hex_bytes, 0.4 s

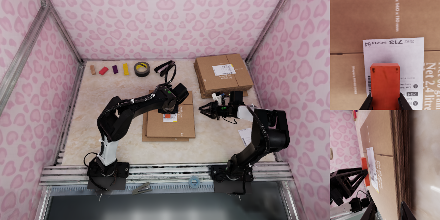R 215 861 465, -86 43 26, 42 90 -10, 31. L 29 867 469, 1 95 31, 100 0 -3, 29. Camera 941, 1 88 48, 100 -1 0

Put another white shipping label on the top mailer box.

7A99568F389E82590AAF86A380B9B78A76FF894DE7
